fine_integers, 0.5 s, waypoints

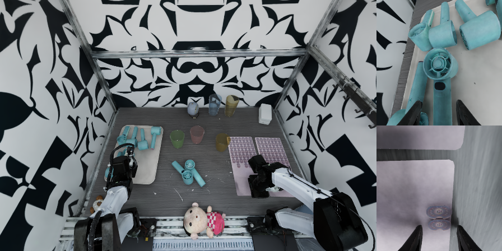R 147 -263 19, 0 0 -100, -100 -1 0, 41. L 285 383 72, 74 29 -60, 3 -91 -41, 44. Camera -119 66 887, 62 -1 -78, -1 -100 0
14694,-26336,1870,-22249,22122,43,4098,28451,38263,7154,-24968,2069,-11239,4357

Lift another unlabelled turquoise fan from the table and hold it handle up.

14694,-26336,1871,-22262,22119,12,4142,26683,34590,8555,-25114,6145,-10369,4378
